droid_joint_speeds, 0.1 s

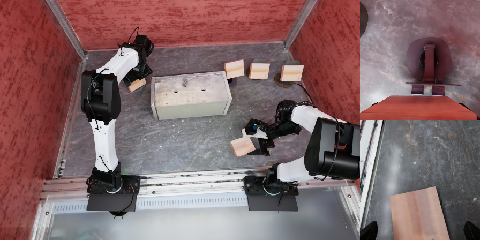R joints -11 84 38 -59 -41 -113, 168 -229 58, -7 67 -74, 99 11 0, 94. L joints -12 124 103 -56 -20 -49, 468 262 88, 28 30 -91, 64 -77 -6, 86. Camera -138 35 845, 46 2 -89, 1 -100 -1

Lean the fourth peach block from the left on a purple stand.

[0.00, 0.00, 0.00, 0.00, 0.00, 0.00, 0.00, 0.05, 0.11, 0.09, 0.00, 0.07, 0.01, 0.53]
